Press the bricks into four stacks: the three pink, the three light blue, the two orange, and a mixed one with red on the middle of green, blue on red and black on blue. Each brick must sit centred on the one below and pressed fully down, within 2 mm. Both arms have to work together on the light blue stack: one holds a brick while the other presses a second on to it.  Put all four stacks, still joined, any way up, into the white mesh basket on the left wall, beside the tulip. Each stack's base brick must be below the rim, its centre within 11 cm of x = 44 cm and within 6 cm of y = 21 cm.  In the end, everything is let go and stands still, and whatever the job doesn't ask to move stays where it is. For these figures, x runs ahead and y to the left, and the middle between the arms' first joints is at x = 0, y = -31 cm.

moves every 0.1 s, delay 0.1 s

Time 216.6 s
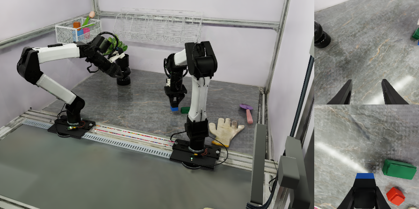C530 R525674543497599514597500523031 L452643569552571547566501425050

R523485502511520502490
R526486502511521501490
R523488502509518501490
R524487501509519501490
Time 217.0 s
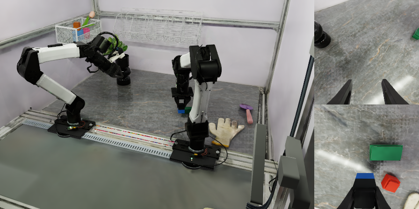C530 R534674537501599516600499504031 L452643569552571547566501425050

R523487502509518501490
R524489500509518500490
R522490501509516500490
R518490505509513500490
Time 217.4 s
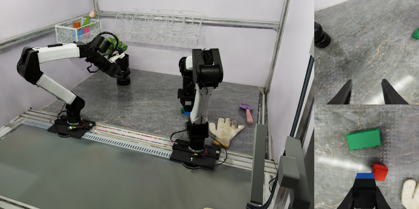C530 R542674531504599517599498485031 L452643569552571547566501425050

R515491507509512500490
R513491509509510500490
R510491511509508499490
R509492513509506499490
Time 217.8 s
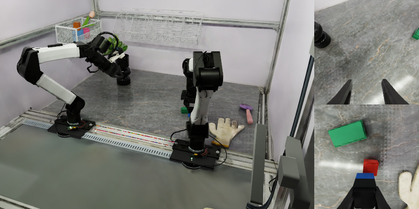C530 R545674528506599516597498477031 L452643569552571547566501425050

R508493514509505499490
R509495515509505500490
R509495516510505500490
R506492519511504499490
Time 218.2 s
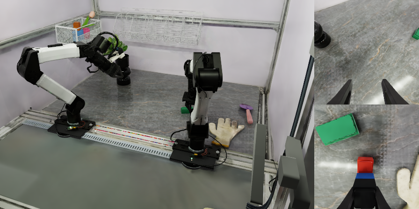C530 R547676526507599514596497473031 L452643569552571547566501425050

R503490521511502499490
R503490521510501499490
R503490521510502499490
R503490521510501499490
R503490521510501499490
